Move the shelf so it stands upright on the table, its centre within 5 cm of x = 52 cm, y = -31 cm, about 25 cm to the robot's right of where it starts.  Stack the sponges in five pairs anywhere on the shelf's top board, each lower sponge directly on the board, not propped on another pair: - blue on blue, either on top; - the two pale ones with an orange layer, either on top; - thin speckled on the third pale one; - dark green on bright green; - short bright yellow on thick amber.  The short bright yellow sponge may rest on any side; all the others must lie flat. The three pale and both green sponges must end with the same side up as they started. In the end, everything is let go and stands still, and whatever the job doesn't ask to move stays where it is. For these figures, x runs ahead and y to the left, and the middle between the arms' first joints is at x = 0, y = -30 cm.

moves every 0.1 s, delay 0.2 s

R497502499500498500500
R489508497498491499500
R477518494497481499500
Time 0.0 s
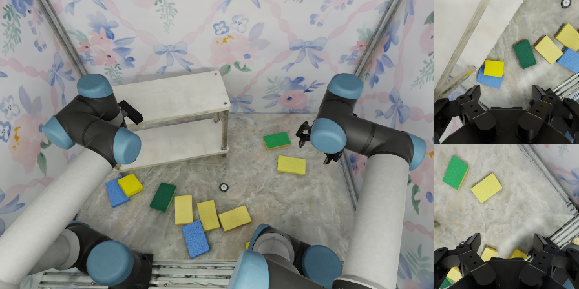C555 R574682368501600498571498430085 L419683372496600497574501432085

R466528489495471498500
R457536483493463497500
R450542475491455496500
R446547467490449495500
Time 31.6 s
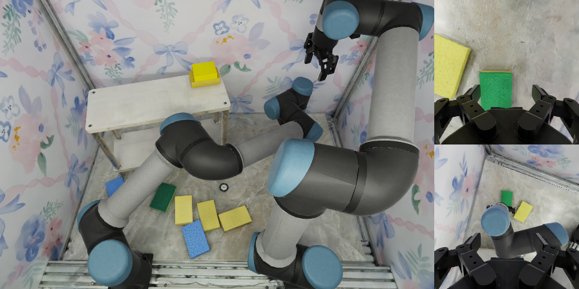C555 R576646427500600500531500405084 L575742434500600500476500597085

L516500496
L504500499
hold
hold
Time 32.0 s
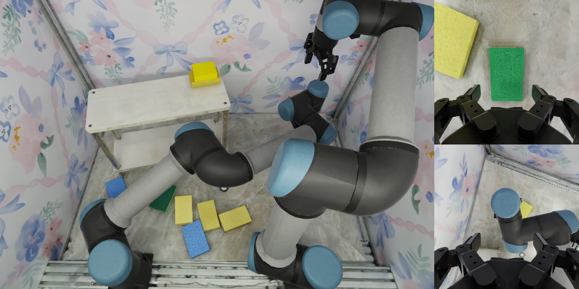C555 R576646427500600500531500405084 L588742431500600500478500597085

hold
L498505500
L496510500
L495513500
L495511500501499500500
L496505501
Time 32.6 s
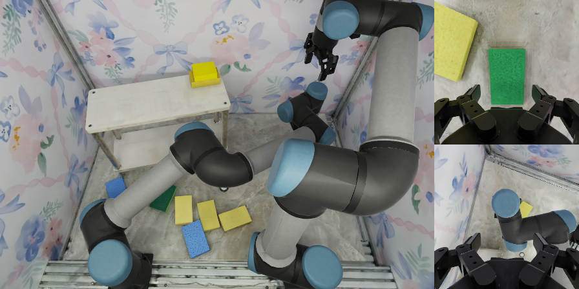C555 R576646427500600500531500405084 L588745431500600499478500597085

L496504502
L497504501
L497505501
L496504501
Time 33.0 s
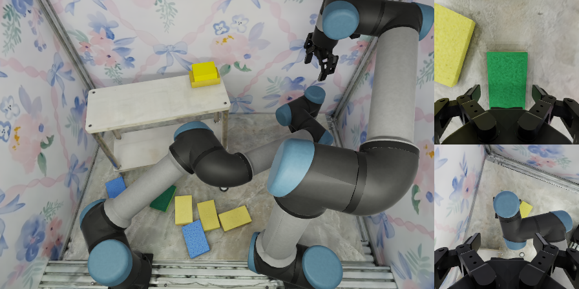C555 R576646427500600500531500405084 L587749431499600500477500597085

L496503502
L496502502
L497500502
L497500502
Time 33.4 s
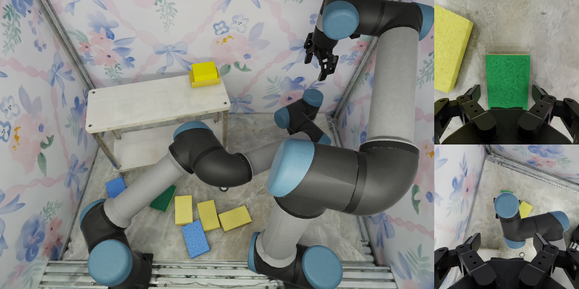C555 R576646427500600500531500405084 L586752430499600500477500597085

L498500502500499500460
L498498503500499500460
L498497503500500499460
L498498502500500499471
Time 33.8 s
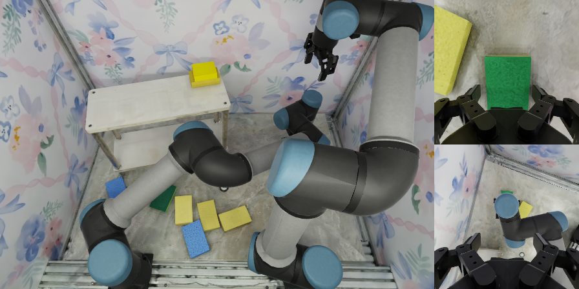C555 R576646427500600500531500405084 L585753430499600500477500597077

L498498502500500499486
L499498502500499500489
L499498501500500500489
L500498501500500500489
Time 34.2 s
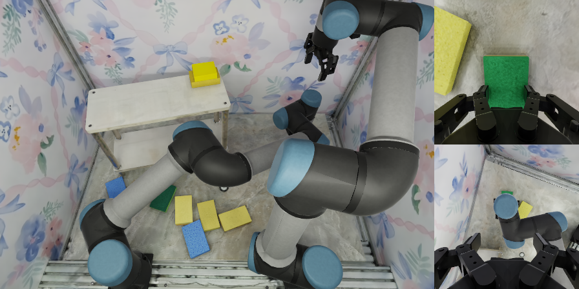C555 R576646427500600500531500405084 L585753431500600500477500597052

L500494500
L500488500
L500484500
L501483500
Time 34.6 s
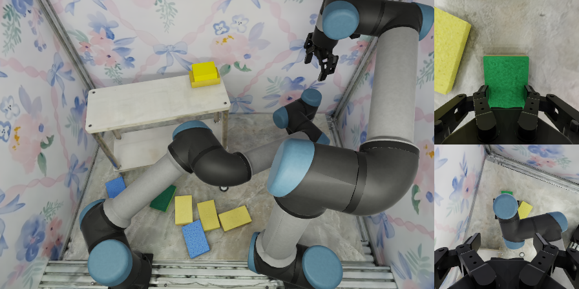C555 R576646427500600500531500405084 L585752431500600500477500597052

L501488500
L501493500
L501497500
L501498500
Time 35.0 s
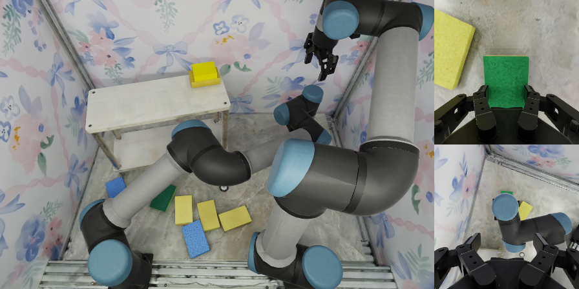C555 R576646427500600500531500405084 L585747431500600500477500597052

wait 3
L493486507499500498490
L473453525496499493490
L441406548493498485490
L408363563492498478490
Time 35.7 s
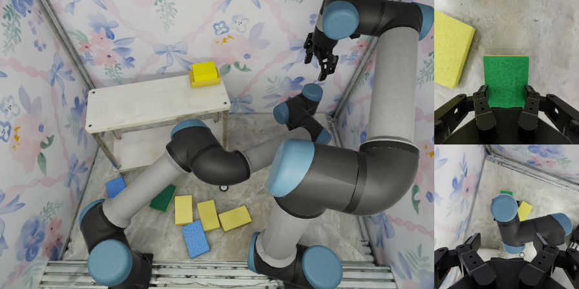C555 R576646427500600500531500405084 L583744433501600499476501597052

L431401543496499484490
L416387538498499481490
L394365531500499476490
L406382526500499479490
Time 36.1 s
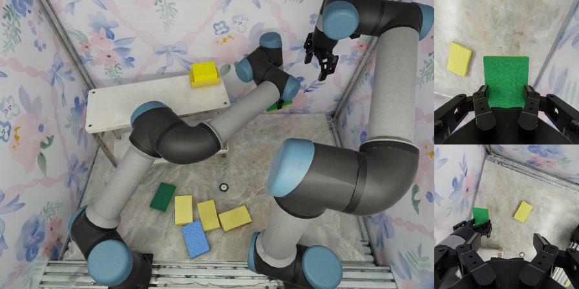C555 R576646427500600500531500405084 L558705451523597492476514596052

L408389511503500480490
L406389501505500481490
L418405500505500484490
L439431493505500488490
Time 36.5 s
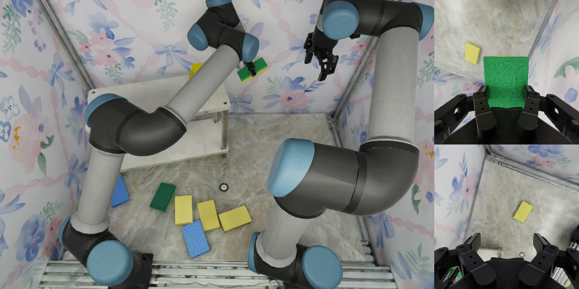C555 R576646427500600500531500405084 L524661459548587493480519596052

L460456493504500492490
L467464494503500493490
L493493498
L500502500
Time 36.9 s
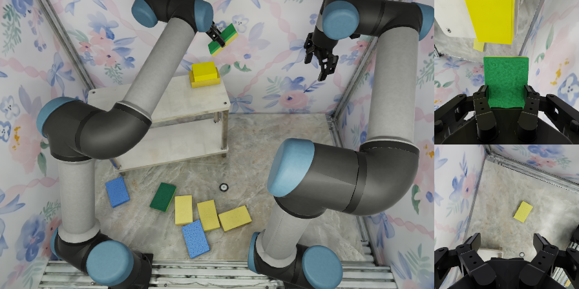C555 R576646427500600500531500405084 L500634457562579498483516597052

L500502500
L500502501
L500502501
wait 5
L488504500500499503490
L456512499502498508490
L411523495504497516490
L370531484506496523490
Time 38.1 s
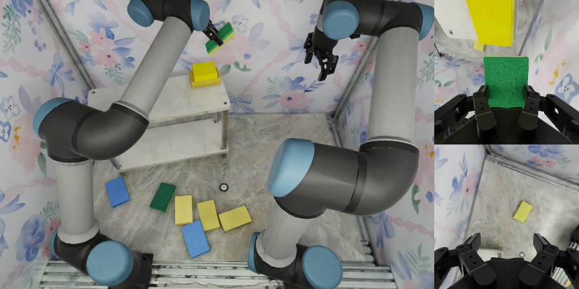C555 R576646427500600500531500405084 L497634457561579499482515597052

L344536467504497529490
L395522473502498520490
L394521461500500520490
L385525448498501522490
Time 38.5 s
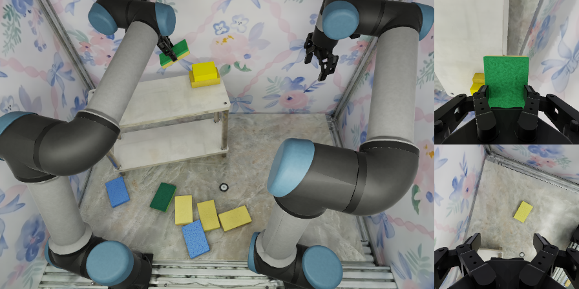C555 R576646427500600500531500405084 L452646451536593505475504597052

L400521453498501519490
L417515453497501516490
L430514454497502514490
L430514452496502514490
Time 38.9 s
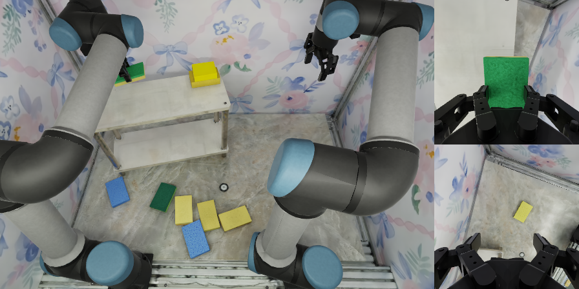C555 R576646427500600500531500405084 L416654436513599503476500597052

L469504478499501506490
L493499494
hold
hold
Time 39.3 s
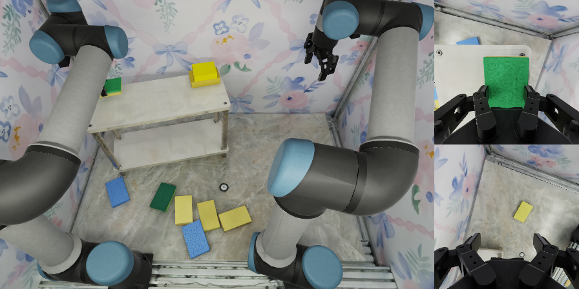C555 R576646427500600500531500405084 L397658424500600500477500597052

hold
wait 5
L500505500
L500509500
L500508500
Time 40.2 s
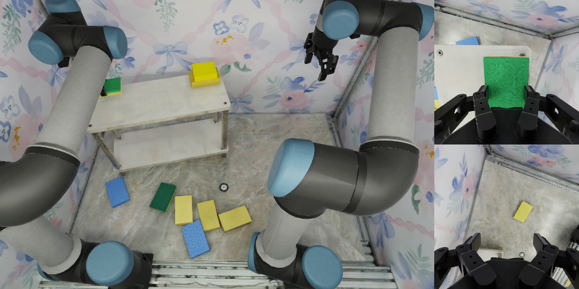C555 R576646427500600500531500405084 L397658424500600500477500597052

L500507500
L500507500
L500507500
L500505500
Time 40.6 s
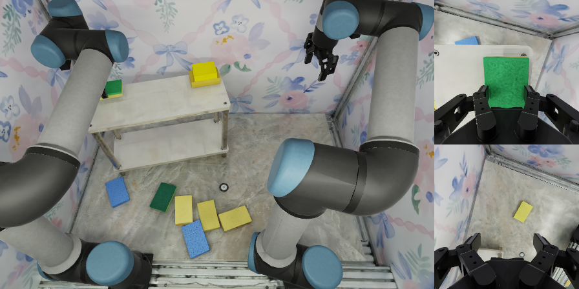C555 R576646427500600500531500405084 L397661424500600500477500597052

L500505500
L500504500499500500519
L500502500499500500519
L500501500500500500519
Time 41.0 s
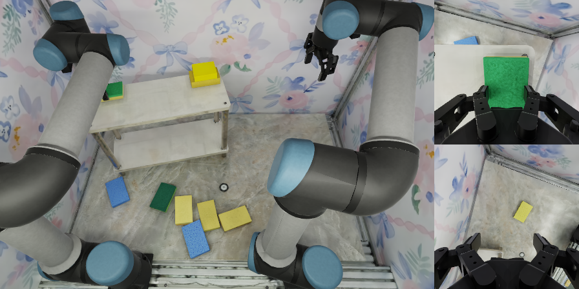C555 R576646427500600500531500405084 L397663424500600500477500597052

L500501500500500500511
hold
hold
L500496501500500500514
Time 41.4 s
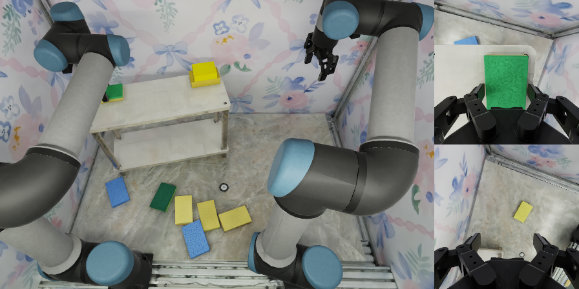C555 R576646427500600500531500405084 L397664423500600500477500597071

L500492501500500500514
L500489501500500500514
L500489500
L500489500
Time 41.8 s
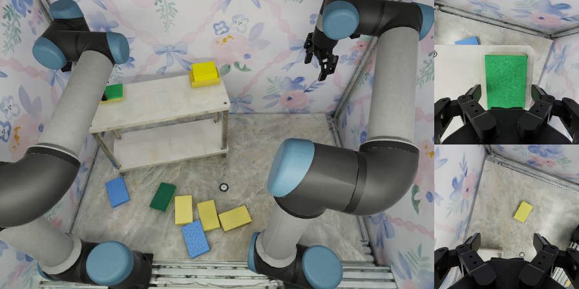C555 R576646427500600500531500405084 L397662424500600500477500597084

L500489500
L500493501
L500497501
hold
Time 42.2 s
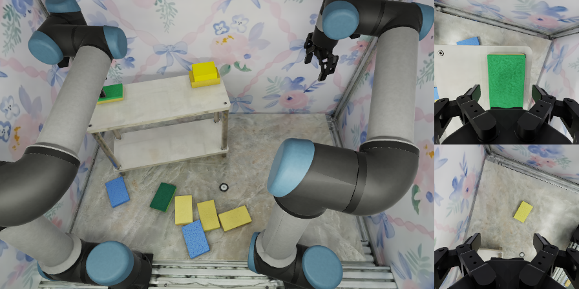C555 R576646427500600500531500405084 L397658423500600500477500597085

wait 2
L507500498
L527500492
L554501480
L578502467
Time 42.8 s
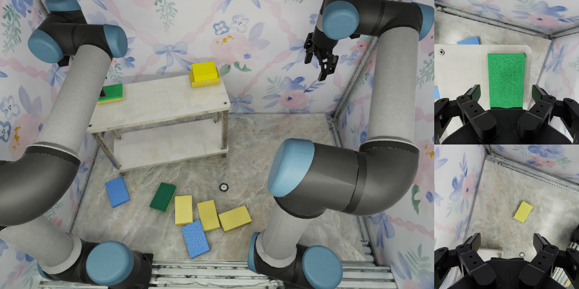C555 R576646427500600500531500405084 L398657423500600499477501597085

L591504453
L595506440
L591510429
L581514423
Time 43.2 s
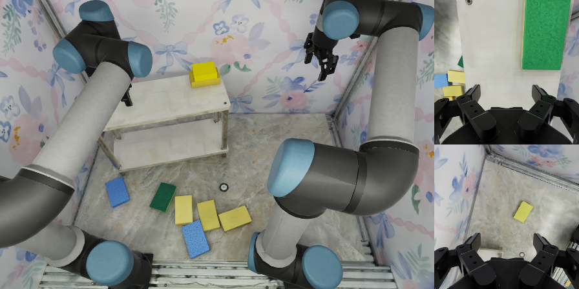C555 R576646427500600500531500405084 L426658410500600499477501597085

L568517422
L553519426
L538518436
L525516451
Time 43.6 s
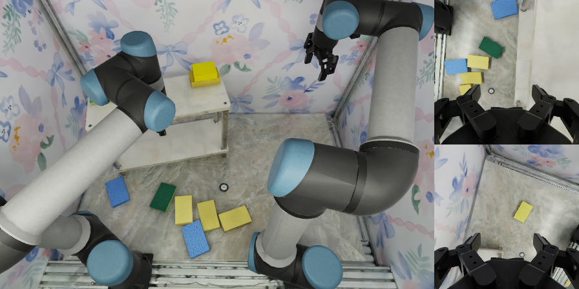C555 R576646427500600500531500405084 L454664382500600499477500597085

L514510469
L506505486
L501501496
hold
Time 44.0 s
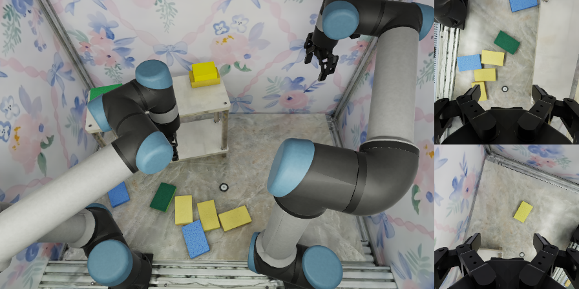C555 R576646427500600500531500405084 L463669366500600500477500597085

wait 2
L500506502500498500500
L502520508500492500500
L502541515500484500500
L499561521500477500500
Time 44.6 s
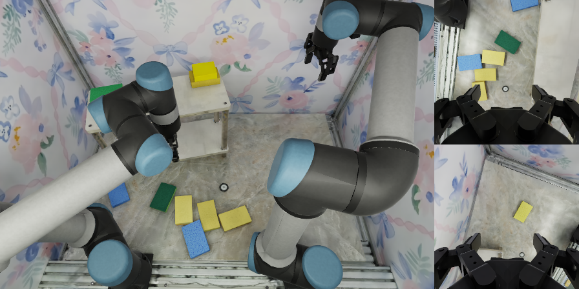C555 R576646427500600500531500405084 L463670366500600500476500597085

L493577523500471500500
L486587521500466500500
L478593515500464500500
L470592508500463500500
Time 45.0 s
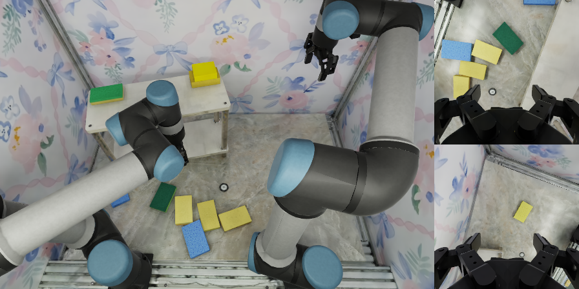C555 R576646427500600500531500405084 L462693373500600500448500586085

L465587501500464500500
L462577494499467501500
L465562490499472501500
L470546489500478500500
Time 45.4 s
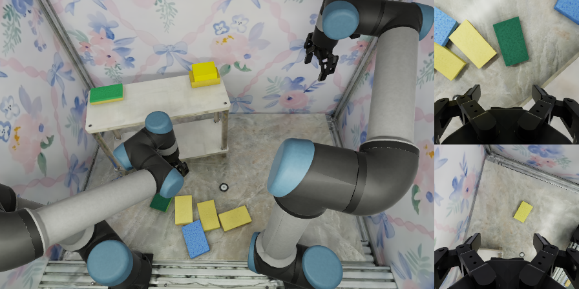C555 R576646427500600500531500405084 L452725376500600500416500554085

L481528491500486500500
L491513496500494500500
L497504499
hold
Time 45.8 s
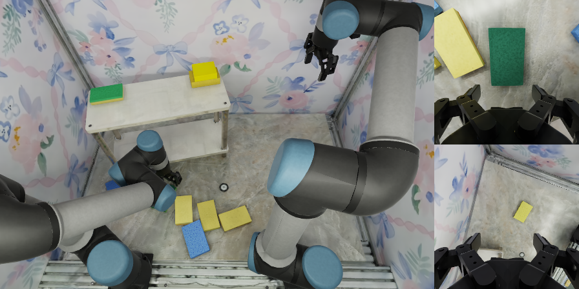C555 R576646427500600500531500405084 L443740373500600500405500531085

hold
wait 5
L500504499
L499508497
L499511496
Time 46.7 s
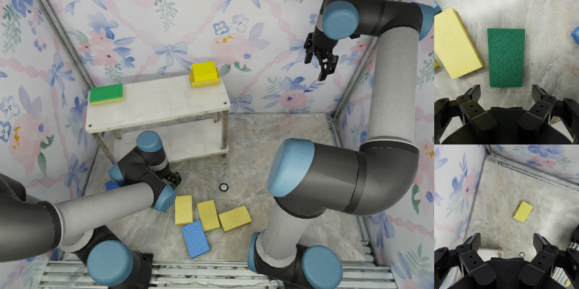C555 R576646427500600500531500405084 L442741373500600500405500530085

L499512496
L500512497
L500512497
L500511497
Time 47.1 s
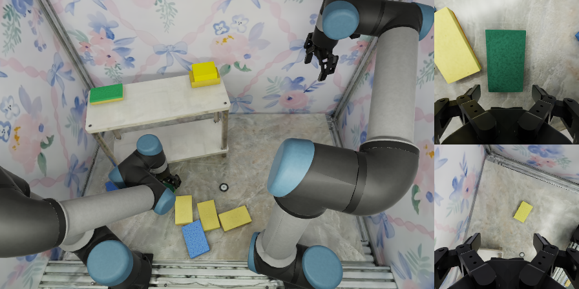C555 R576646427500600500531500405084 L442745371500600500405500530085

L500511496
L500507497
L501507497
L501507498
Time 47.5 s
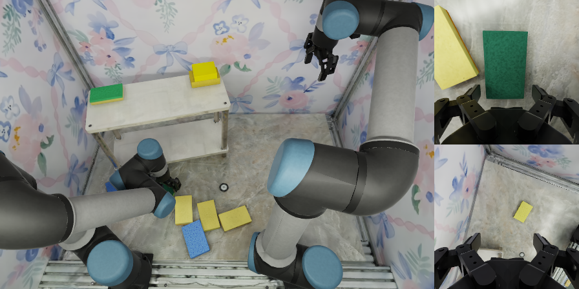C555 R576646427500600500531500405084 L441749370500600500405500530085

L501507498
L500505499
L500504498
L500504498500500500460
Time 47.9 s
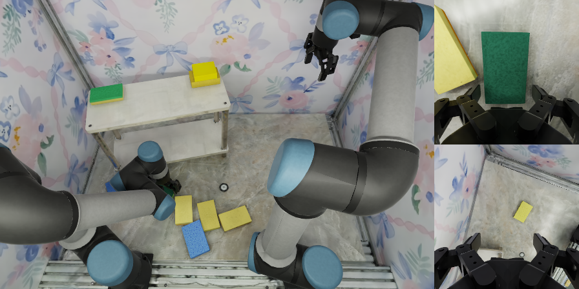C555 R576646427500600500531500405084 L441751370500600500405500530085

L501502499500500500460
L501501500500500500460
L501500500500500500472
L501500500500500500488
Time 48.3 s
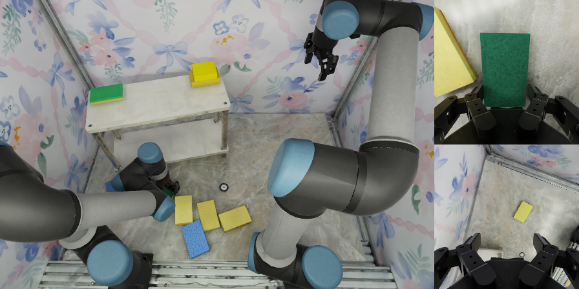C555 R576646427500600500531500405084 L441753369500600500405500530062

L501500500500500500489
L501500500500500500489
L501500500500500500489
L501494500
L501488500
L501483501
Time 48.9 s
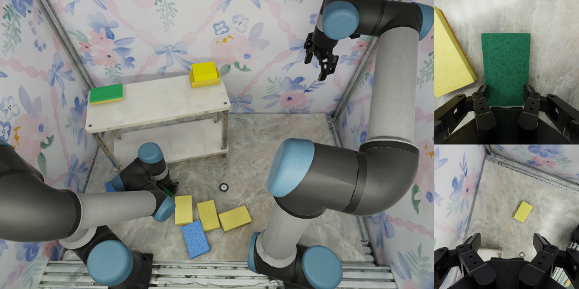C555 R576646427500600500531500405084 L441753369500600500405500530054

L501483501
L501489501
L500495501
hold
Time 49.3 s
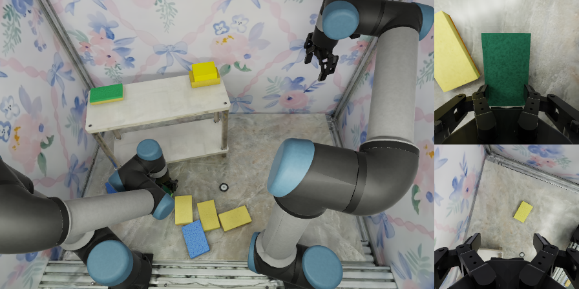C555 R576646427500600500531500405084 L441748369500600500405500530053

hold
L502496502500499500490
L505488507500495500490
L508475513500490500490
L511462519501484500490
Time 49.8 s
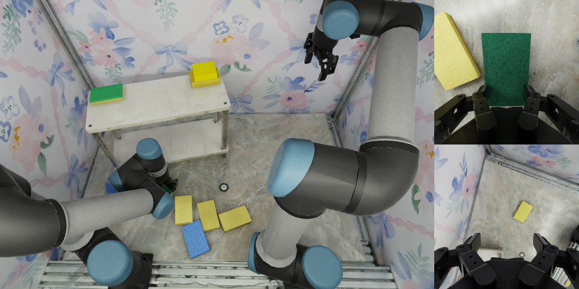C555 R576646427500600500531500405084 L441746369500600499404500529053

L512448522501479500490
L511436522501475500490
L507425519500473500490
L503417514500472500490
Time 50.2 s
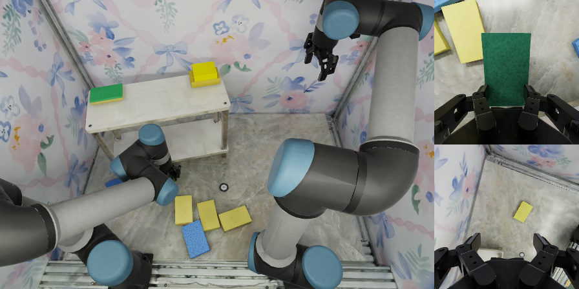C555 R576646427500600500531500405084 L445732376499600500400499509053

L497411508500471499490
L492409501501470499490
L487410494501471499490
L483416487500473500490
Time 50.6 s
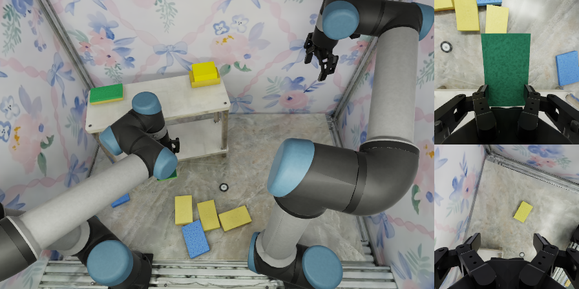C555 R576646427500600500531500405084 L446702380499600499404499473054

L481425483500477500490
L481438482500480500490
L485453484501485500490
L489471489500490500490
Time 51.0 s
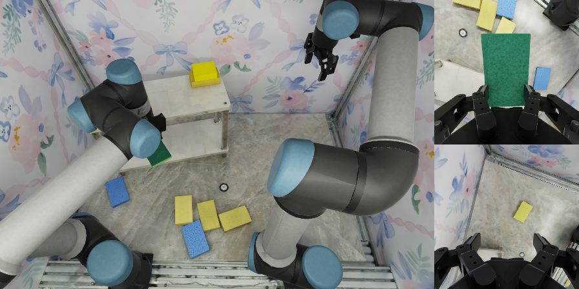C555 R576646427500600500531500405084 L441673376499600499417499444054

L495487495500496500490
L498496499
hold
hold
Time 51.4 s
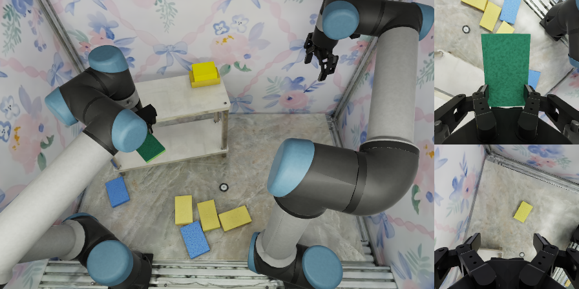C555 R576646427500600500531500405084 L437663372499600499424499435054

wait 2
L497497507500496500490
L488489526500484500490
L472481553500469500490
L452476576500455500490
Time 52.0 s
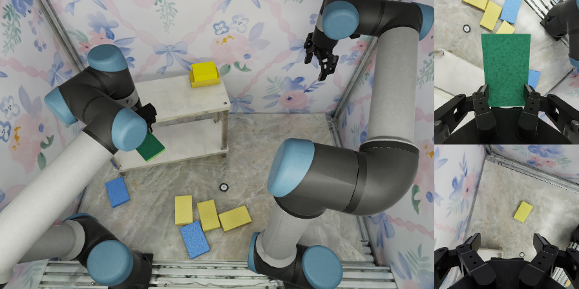C555 R576646427500600500531500405084 L436662374499600499426499432054

L430479588500448500490
L413485588500445500490
L404494578500449500490
L411500560500458500490
